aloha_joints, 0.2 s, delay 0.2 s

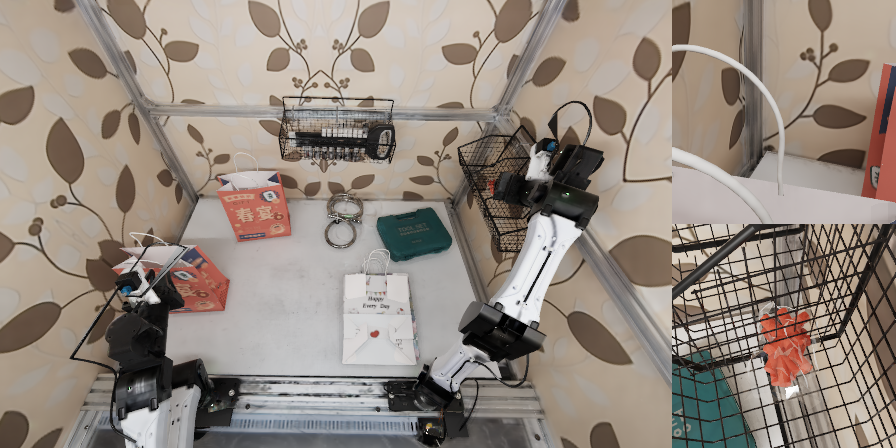R joints -33 100 130 -66 -16 -10, 395 -506 415, 80 -19 -57, -24 -97 -1, 85. L joints 16 8 28 -20 0 -2, 205 364 302, 96 29 1, 29 -96 3, 27. Camera -118 -60 891, 63 0 -77, 1 -100 0
[0.286, 0.136, 0.480, -0.354, -0.009, -0.043, 0.29, -0.577, 1.743, 2.265, -1.144, -0.275, -0.178, 0.91]

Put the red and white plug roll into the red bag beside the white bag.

[0.028, 0.060, 0.506, -0.483, -0.225, -0.044, 0.30, -0.565, 1.822, 2.147, -0.840, -0.330, -0.178, 0.78]
